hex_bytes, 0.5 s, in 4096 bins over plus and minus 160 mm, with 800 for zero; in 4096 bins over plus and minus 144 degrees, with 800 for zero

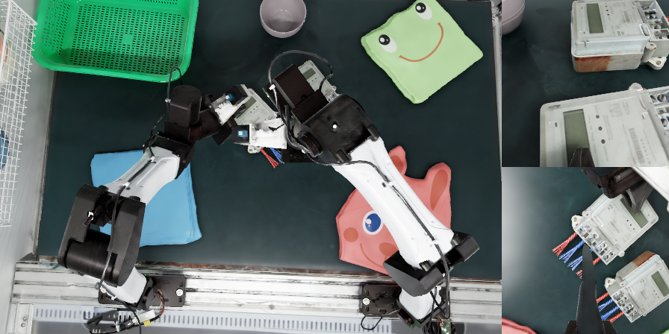R 67 727 159, -18 97 15, -2 -15 99, 18. L -27 877 255, 69 56 46, 54 2 -84, 0. Camera 940, 0 99 13, 100 0 0

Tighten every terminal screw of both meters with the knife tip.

80982B8B08147FC7FEFFF7FB7FB7F9800800800FFF
